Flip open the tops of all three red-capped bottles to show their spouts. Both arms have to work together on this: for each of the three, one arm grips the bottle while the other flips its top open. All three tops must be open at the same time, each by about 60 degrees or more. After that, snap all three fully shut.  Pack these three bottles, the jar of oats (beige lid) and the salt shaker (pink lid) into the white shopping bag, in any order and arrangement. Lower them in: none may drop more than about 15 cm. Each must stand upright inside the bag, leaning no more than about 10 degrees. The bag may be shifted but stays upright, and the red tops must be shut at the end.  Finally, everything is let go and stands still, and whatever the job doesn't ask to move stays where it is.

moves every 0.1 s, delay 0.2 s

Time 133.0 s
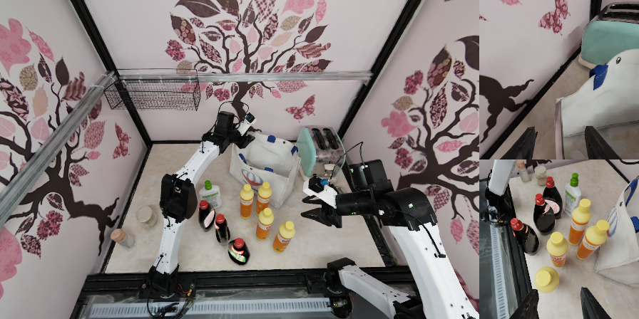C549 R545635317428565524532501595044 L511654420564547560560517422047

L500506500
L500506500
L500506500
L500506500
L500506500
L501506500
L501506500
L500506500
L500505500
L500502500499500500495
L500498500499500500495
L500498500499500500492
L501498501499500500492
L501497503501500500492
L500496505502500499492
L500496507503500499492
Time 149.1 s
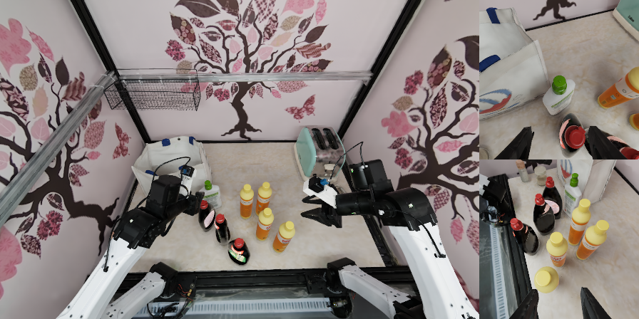C549 R545635317428565524532501595044 L459650339526563573594500467054

L501514493497497503500
L501514494498498503500
L500512495498498503500
L500512496498498503500
L501510496498499503500
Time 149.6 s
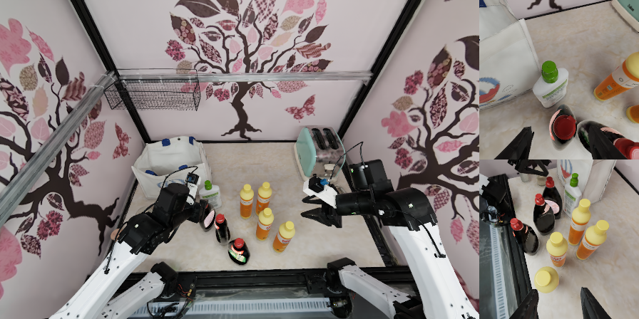C549 R545635317428565524532501595044 L462656336526566571594499466054

L501510496498499503500
L500508497
L499506498
L498505500500498503500
L498504500500499503500
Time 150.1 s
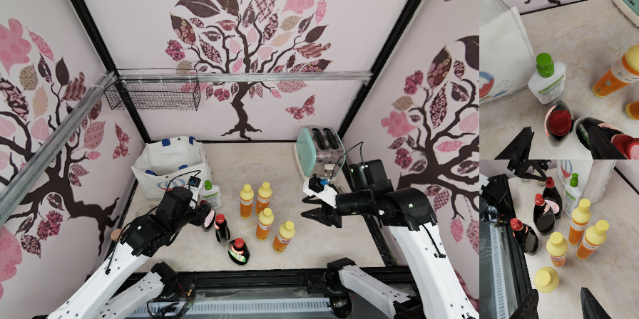C549 R545635317428565524532501595044 L463658334526567570594499466054

L498504500
L498503500
L499503500
L499503500
L499502500
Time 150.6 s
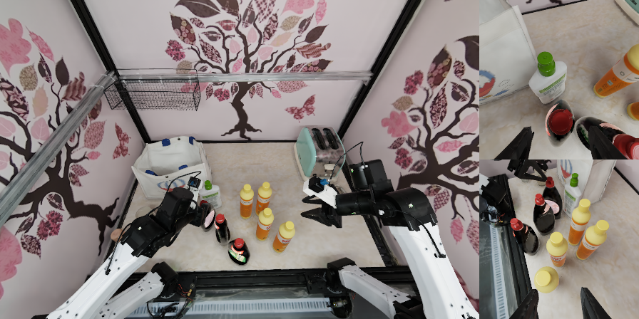C549 R545635317428565524532501595044 L462659334524567570594500467054

hold
hold
hold
L502510503
L504518506
L504517506
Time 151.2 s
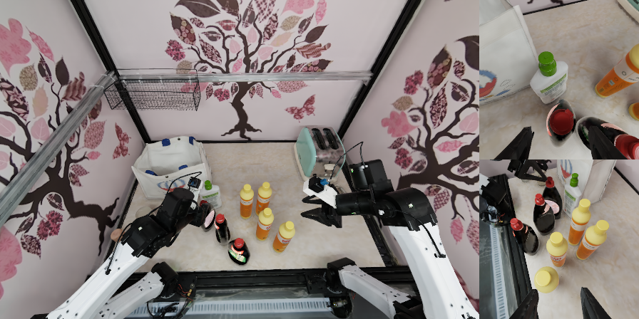C549 R545635317428565524532501595044 L462659334524567570595501468054

L505512508501500499500
L506506510502500498500
L506506510502500498500
L506505508
L505504507502500498500
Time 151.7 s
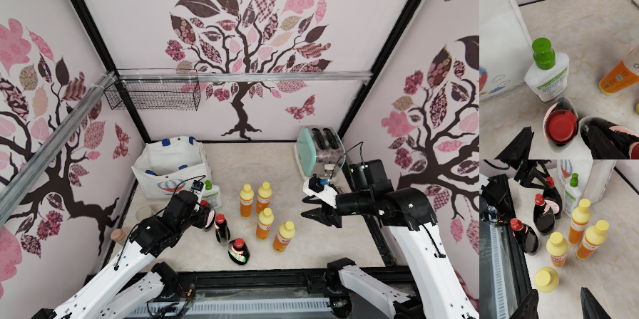C549 R545635317428565524532501595044 L463666335522569569595502468054

L505504507502500498500
L504505507
L504504507
L504503507
L503501506
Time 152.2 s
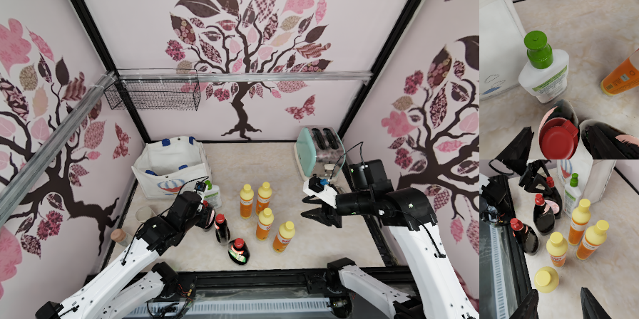C549 R545635317428565524532501595044 L464671337522570568595502468054

L502499505
L502497504
L502497503
L501498503
L501498503
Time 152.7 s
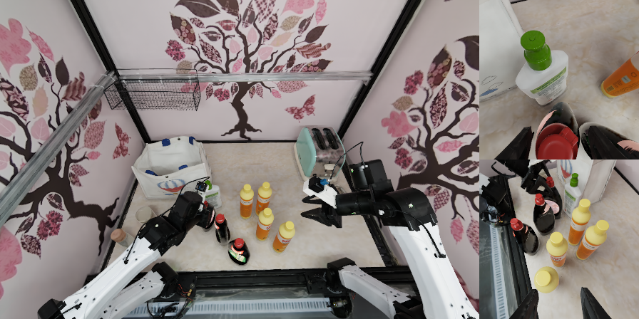C549 R545635317428565524532501595044 L465671337522569569595502468054

L501498502
L501499501
hold
hold
L501500500500501499460
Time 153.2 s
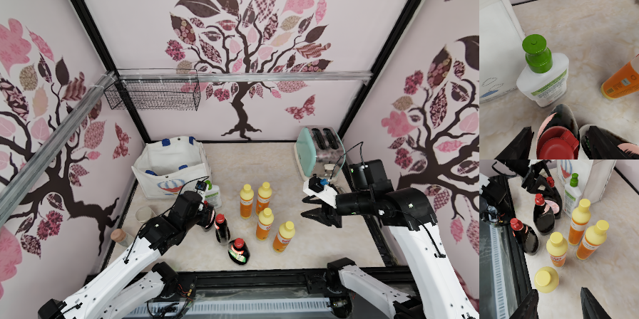C549 R545635317428565524532501595044 L465671338523568569595501468054

L501500500500501500460
L500500500500500500464
L501500499500500500471
L501500499500501500471
L501500499500500500471
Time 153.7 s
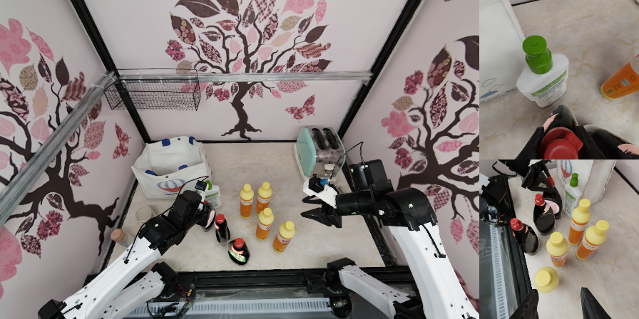C549 R545635317428565524532501595044 L465671338523568569595501468029

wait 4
L499491500
L499482500
L496465500500499500490
L493448501501497499490
L488429504505494497490
L483416509509491495490
L478413510510489495490
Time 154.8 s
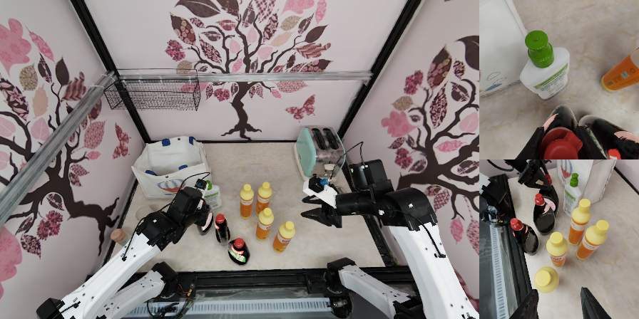C549 R545635317428565524532501595044 L463667336520574565595503468029

L474418508509488497490
L471423507508487498490
L468426506508485498490
L466426508509484498490
L465425510510483498490
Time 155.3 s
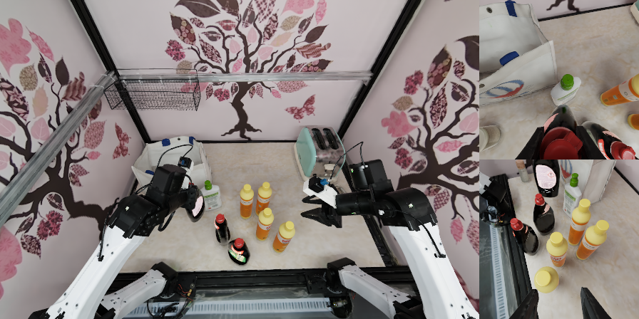C549 R545635317428565524532501595044 L456640339513570570598501480029

L464426514511482498490
L462428517512481498490
L460434522512480498490
L458438526512478499490
L461449530512479499490
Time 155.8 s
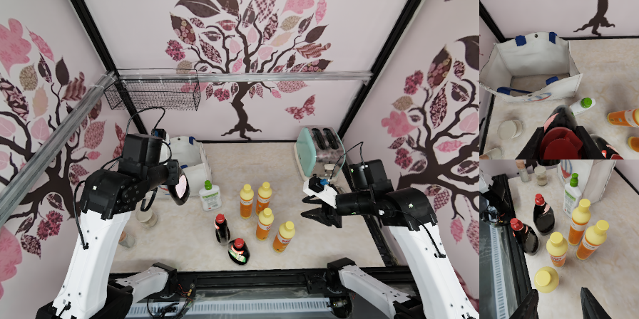C549 R545635317428565524532501595044 L443616345499567574600500501029

L464459531512480499490
L467467528511482499490
L467472530512481499490
L468473531513481499490
L470474529514481499490
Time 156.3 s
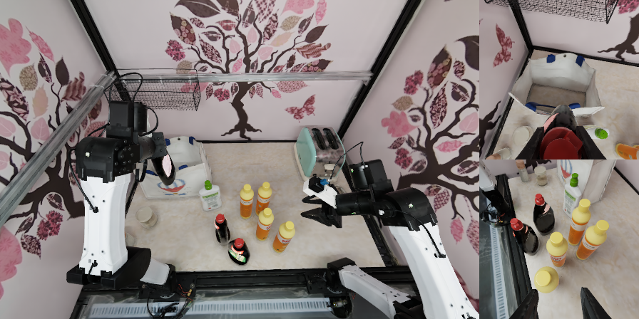C549 R545635317428565524532501595044 L431606357482565574597500523029

L475472523515484500490
L478475518514485500490
L480476514514486500490
L481476514515486500490
L482477513514487501490
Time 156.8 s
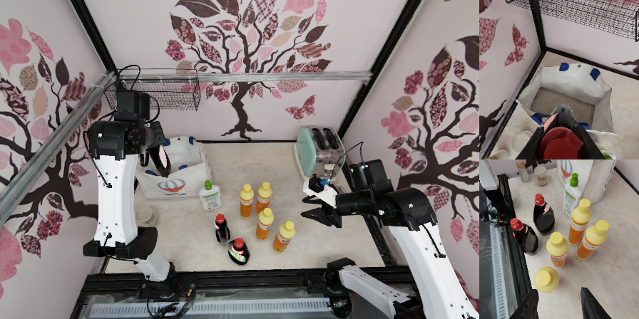C549 R545635317428565524532501595044 L424608367472566570592499539029

L483476513514488501490
L483477514514489501490
L484477514514490501490
L484475512515490502490
L484474512515490502490
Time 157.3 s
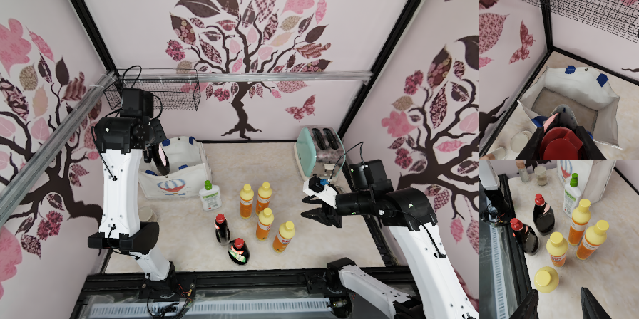C549 R545635317428565524532501595044 L422610370466567566589499546029

L485475510514491502490
L487475509513492502490
L488473507513493502490
L488472506514494502490
L489471504514494502490
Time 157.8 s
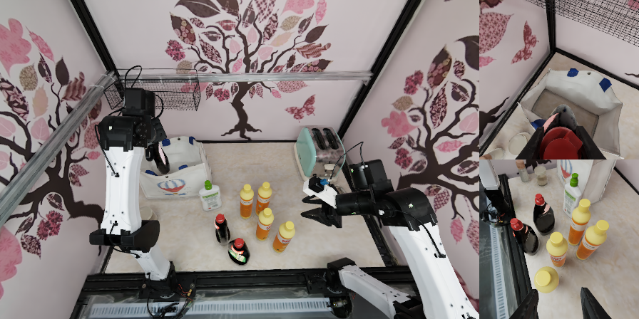C549 R545635317428565524532501595044 L421611372463566565587498550029

L489471502514494502490
L490472502513495502490
L493475501511497502490
L496479499509498501490
L499487499506499500490
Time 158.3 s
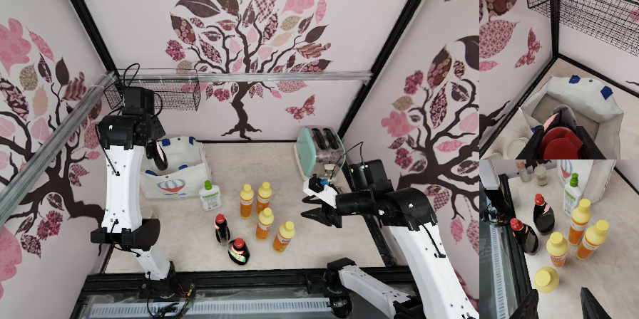C549 R545635317428565524532501595044 L418609374460562567584497554029

L501493498503500500490
L501497498
hold
L502502501
L502502501
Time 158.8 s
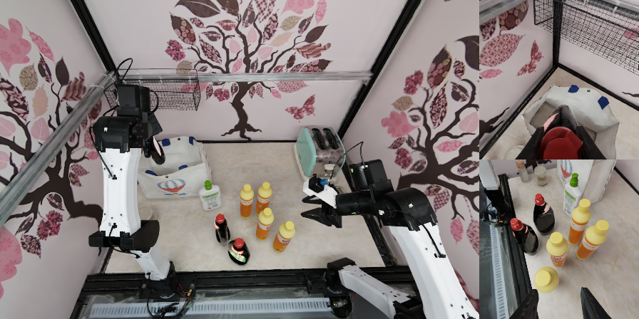C549 R545635317428565524532501595044 L417604373458557571583494555029

L502502501
L501502501
L501502501
L501502501
L502502501
L501502501
L498514509499493498490
L493525518498486497490
L493527518497485498490
L491536521496481498490
L490544521495478498490
L490538515495481498490
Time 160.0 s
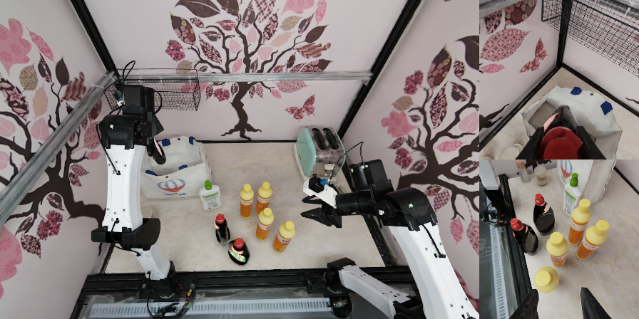C549 R545635317428565524532501595044 L416607376453558566577492563029

L488542513494479499490
L487545509494477499490
L488541504494479501490
L487547502491478501490
L486551500490477501490
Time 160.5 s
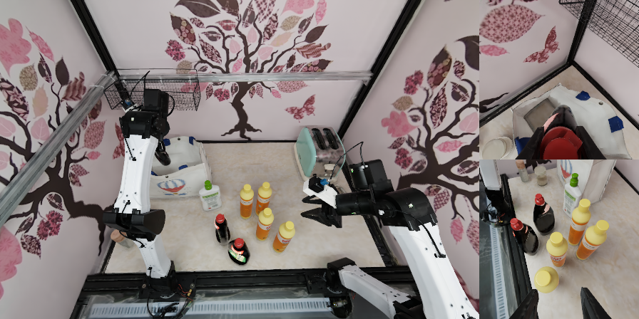C549 R545635317428565524532501595044 L413619383443562554561489578029

L487543497491480502490
L487543494490481503490
L485542490490480504490
L482546488489479505490
L481552488487478505490
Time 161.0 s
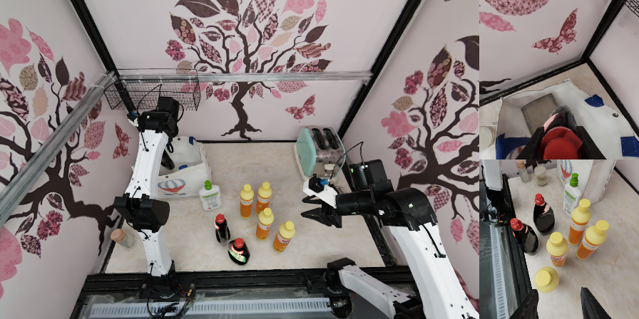C549 R545635317428565524532501595044 L411633387436566540543487589029

L480553486486479505490
L478551485486479506490
L473547481486480507490
L471541478486482508490
L474532477486486508490
